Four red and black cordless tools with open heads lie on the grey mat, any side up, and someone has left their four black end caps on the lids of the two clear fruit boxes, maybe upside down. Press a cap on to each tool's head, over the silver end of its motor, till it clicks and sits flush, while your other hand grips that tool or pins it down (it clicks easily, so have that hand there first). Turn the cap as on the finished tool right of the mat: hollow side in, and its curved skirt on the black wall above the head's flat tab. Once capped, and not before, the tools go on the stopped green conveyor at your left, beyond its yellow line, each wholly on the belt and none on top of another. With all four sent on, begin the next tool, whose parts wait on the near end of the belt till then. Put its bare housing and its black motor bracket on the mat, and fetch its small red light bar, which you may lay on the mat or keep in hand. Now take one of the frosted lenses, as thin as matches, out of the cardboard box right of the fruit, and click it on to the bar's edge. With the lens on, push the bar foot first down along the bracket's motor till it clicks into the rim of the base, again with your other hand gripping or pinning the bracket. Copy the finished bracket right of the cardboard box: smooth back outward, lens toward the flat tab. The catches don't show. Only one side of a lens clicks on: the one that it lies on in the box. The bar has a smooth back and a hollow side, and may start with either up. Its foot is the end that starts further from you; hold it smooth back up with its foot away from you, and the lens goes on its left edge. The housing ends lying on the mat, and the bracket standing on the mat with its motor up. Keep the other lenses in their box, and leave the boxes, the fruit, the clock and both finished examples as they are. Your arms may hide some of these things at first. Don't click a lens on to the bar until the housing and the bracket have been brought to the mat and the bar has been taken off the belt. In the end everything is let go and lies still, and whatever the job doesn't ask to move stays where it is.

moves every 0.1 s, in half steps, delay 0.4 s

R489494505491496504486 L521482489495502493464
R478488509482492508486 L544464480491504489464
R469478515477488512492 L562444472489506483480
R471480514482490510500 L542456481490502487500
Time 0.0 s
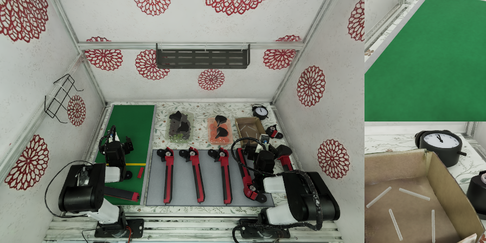C551 R598697370528523593596492473093 L416701378468534588594500534093

R469502509472488511500 L538472478483500485500
R467516503464488513500 L545486468474498485500
R462500507463486515500 L562474461473500483500
R470490506477490512500 L542468470484498487500
R468494502474490511500 L538478467482496488500
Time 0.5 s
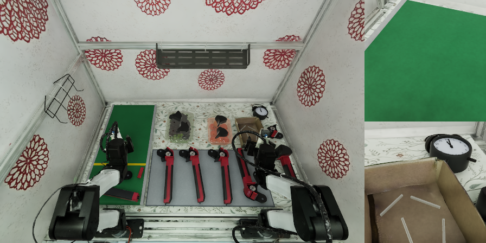C551 R596692372524530592597494477080 L425692375475537590595494529057

R465502499469490513500 L545494457476496488500
R461490505467488514500 L566486455473498487500
R470486506477492512500 L543478467483496490500
R470498501472492511500 L537480465484492494500
R466510497467492514500 L543492458481492495500
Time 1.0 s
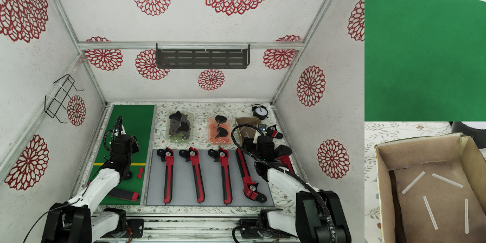C551 R591692374516547587599497483080 L436688370482549585596489526057

R462502503463490515500 L563488452480494493500
R468496502475492513500 L543484467487492495500
R469498498472494511500 L536492466485490500500
R465504495469494513500 L540498462484490502500
R460498502465492515500 L558494457482492503500
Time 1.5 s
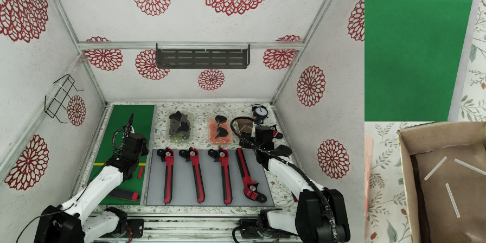C551 R586689376508560579599502488080 L450686363490560579596485524057

R470496500475494513500 L539490469488490503500
R470500495472496511500 L532492467491488504500
R468506491468496511500 L535496464492488508500
R461500501465496515500 L554494458490492508500
R469500498472496511500 L538492471494492507500
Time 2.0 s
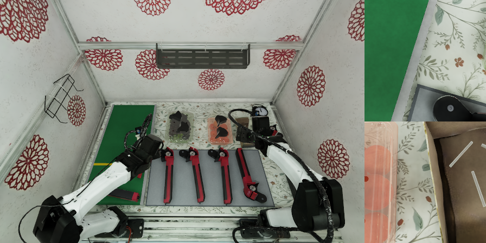C551 R580687379501572569599508491080 L465684356494568573596485523057

R470502491470496512500 L532492472498490510500
R468506490468496511500 L535492468498490512500
R462502496464496513500 L554492463499494513500
R469502493472498511500 L537490474502494510500
R470506486470498510500 L531492474505492513500
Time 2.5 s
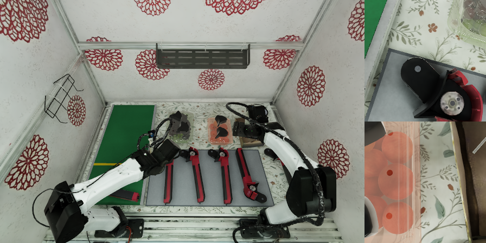C551 R576686381495582557599513491080 L477685349494573568596487523057

R470506484466500512500 L533494471508494514500
R463502494462500513500 L553494467509496516500
R468504491470500510500 L536492477508496514500
R469508483467500509500 L532492478510496513500
R469508478463500511500 L536494477512498514500
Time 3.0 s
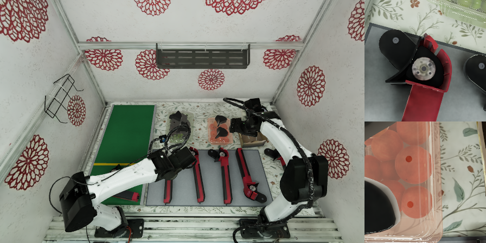C551 R571686382489589544598517489080 L488686343492575566597491523057

R464504487462500512500 L552498470515500515500
R472506484469500509500 L536498478512500514500
R471508477464502508500 L531504481514500514500
R468506474461502510500 L533506480516500513500
R465502484461502510500 L545512479519502514500
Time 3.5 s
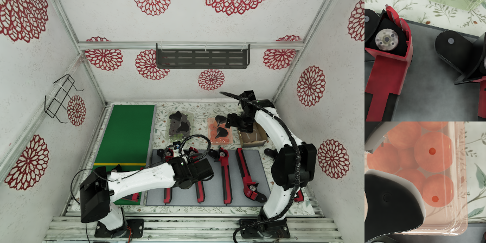C551 R566685385484594529597521485080 L502688336491573568598494520057

R471508477466502507500 L537510480516504513500
R482510466472500505500 L525506487515502511500
R490506465480500504500 L519500494516502508500
R493502473486500502500 L522500495516502508500
R494500481490500502500 L521504493515502509500
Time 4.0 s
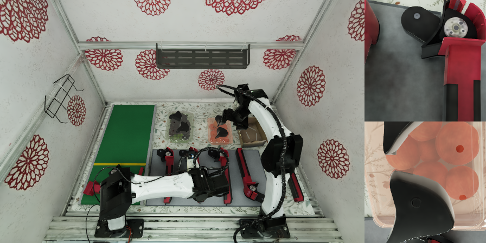C551 R561685388479597515595523481080 L513692329491570571599497515057

R494500485490500502500 L517502495515502509500
R495500489492500501500 L514496498514502507500
R495502493 L511494500512502508500
R497506493 L511494500511502506500
R498504496 L512496502512502508500
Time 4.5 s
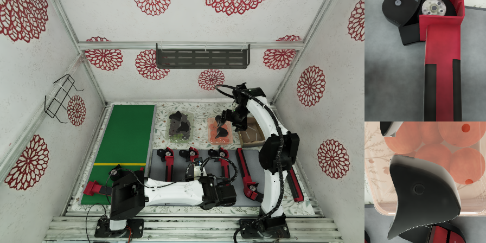C551 R559686385478597508595523478080 L519696326492567574599498513057

L511498500512502508500
L507494501512500508500
L502492504511500506500
L498488505509500507500
L496488506509500507500
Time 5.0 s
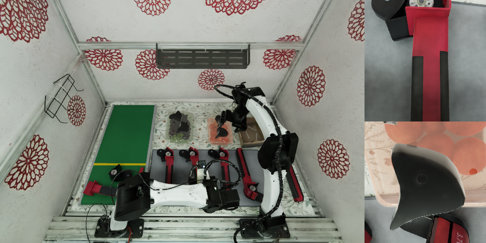C551 R559686384478597505595523478080 L522698325493565575599498512057

L496488506509500507500
L496488506509500507500
L495490504508500508500
L493494503506500508500
L492498501503500507500
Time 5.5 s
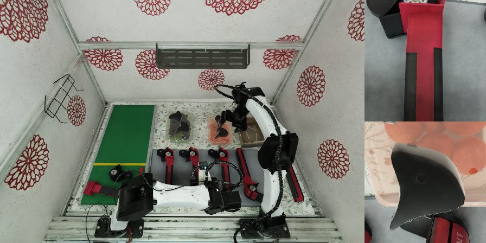C551 R559686384478597505595523478080 L523698324493565576599498512057

L494500500
hold
hold
hold
hold
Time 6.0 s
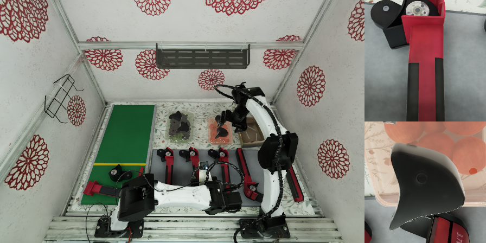C551 R559686384478597505595523478080 L523697325491561579599500512057

R498522512501502497500 L503532501
R497542523500506494500 L502560506
R496558532499508492500 L499584509499502498500
R494562526497506493500 L496588521
R494554518498504494500 L498574531
R495540509498502494500 L505554537500502494500
R495530509 L503542538500500494500
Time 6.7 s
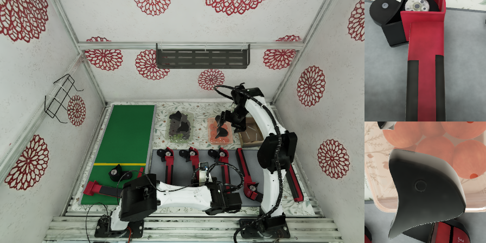C551 R558689385478597505595522476080 L523701325490561579599501511057

R496524506 L501534530
R497524503498500496500 L499530524
R499522503 L497528523
R499520503 L492526523
R498518501 L492524523
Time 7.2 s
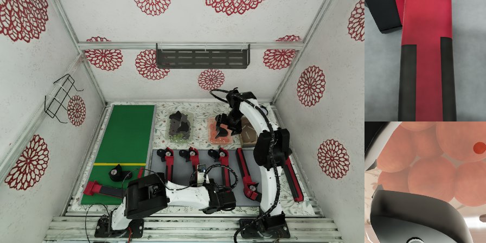C551 R557698387480598502595520474080 L522712330491561579599500511057

R497518499498500496500 L491524521
R497518499 L491524521
R498516501 L490524517
R500512500 L490520513
R502510499 L490516508
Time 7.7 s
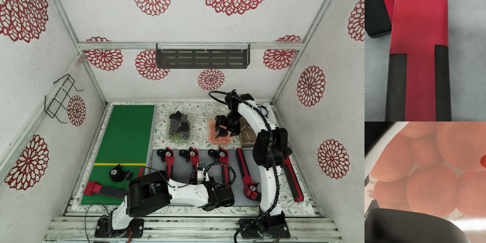C551 R556701388481598502595519473080 L523715333492561579599499511057

R502508499 L492514506
R503506497 L490514506
R503506497 L489514505
R501504497 L491512504
L496508502
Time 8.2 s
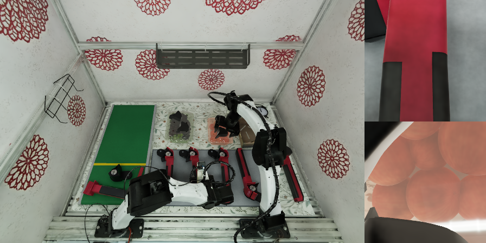C551 R556703388481598501595519473080 L523716335492561579599499510057

L502504499
hold
hold
hold
hold
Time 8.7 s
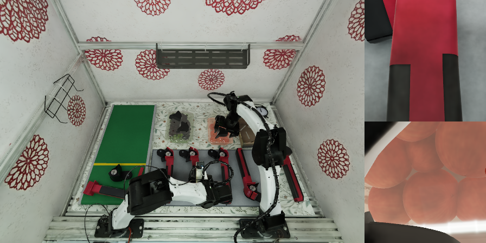C551 R556704388482598501595518474080 L522718336492561579599500510057

hold
hold
R500500500498500501460 L498500501500500500460
R500500500498500501460 L498500501500500500460
R500500500498500501460 L500500500500500500460
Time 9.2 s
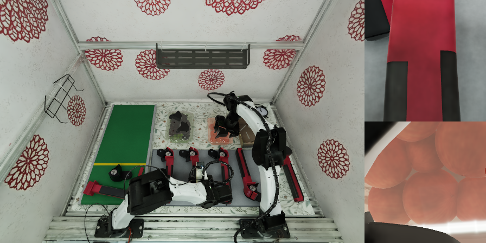C551 R556704388482598501595517474080 L522718335492561579599500510057

R500500500500500500460 L502500499499500498465
R500500500500500500460 L503500501499500498465
R501500502500500500460 L503500501499500498465
hold
hold
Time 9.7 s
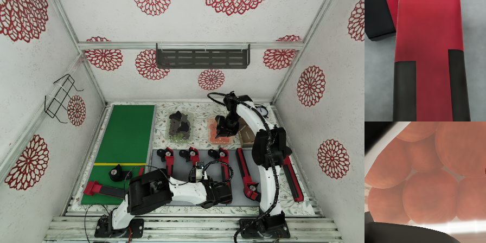C551 R556704388482598501595517474056 L521718335491561578599501510035

hold
hold
R500474500503500501490
R500448500505500502490
R484416487509500501490
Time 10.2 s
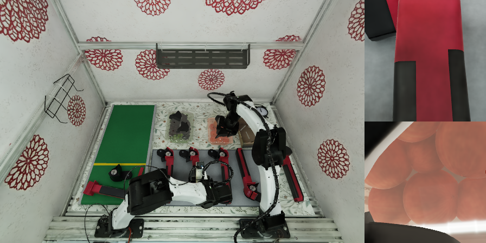C551 R556704388482598501595517474056 L521718335491561578599501510035

R467394473510500498490
R447408451507500495490
R433416437506500493490
R432428431508502492490
R458444450507504495490
R463460453506506493490
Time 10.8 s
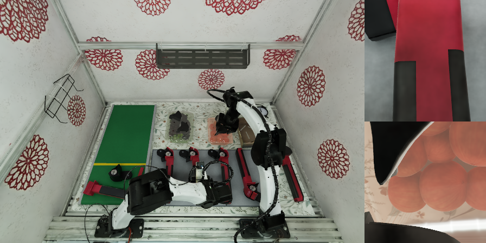C551 R553696388483598503595518474056 L521718335491561578599501510035

R460476450506506493490
R450484443507506491490
R457478455508504494490
R452480462514504496490
R453490465516508496490
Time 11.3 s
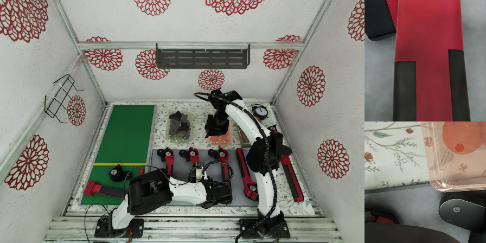C551 R539689378487599504596514477056 L521718335491561578599501510035

R454500463516508496490
R460494471514506498490
R463490479516506502490
R470486486516506502490
R478486488516506502490
